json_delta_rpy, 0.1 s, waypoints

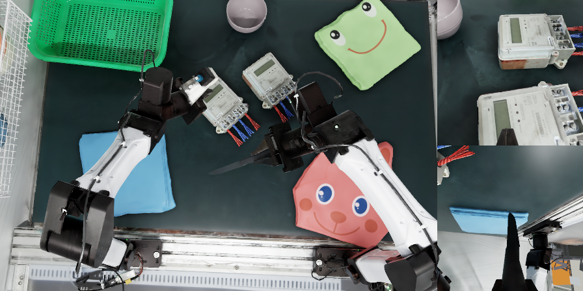R 256 -27 176, -23 66 -72, -93 -36 -3, 18. L 424 100 104, 46 -66 -60, -81 -58 1, 0. Camera 175 59 940, 13 1 -99, 4 -100 0

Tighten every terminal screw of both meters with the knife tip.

{"right": {"position": {"x": 0.9, "y": 0.2, "z": 6.7}, "rotation": {"roll": 1.9, "pitch": 0.9, "yaw": -1.3}, "grip": 0.00}, "left": {"position": {"x": -0.3, "y": 0.9, "z": -3.3}, "rotation": {"roll": 0.3, "pitch": 0.5, "yaw": 0.1}}}
